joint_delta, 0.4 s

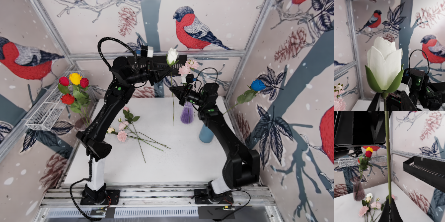R joints 11 86 76 19 -51 7, 399 -92 419, 45 89 9, 89 -45 -1, 2. L joints -29 121 142 -2 54 -15, 390 -77 543, 9 -98 20, -100 -10 -1, 30. Camera -120 -74 871, 64 1 -77, -1 -100 -2

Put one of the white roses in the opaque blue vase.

R452409534310703451498 L584352224680575455501
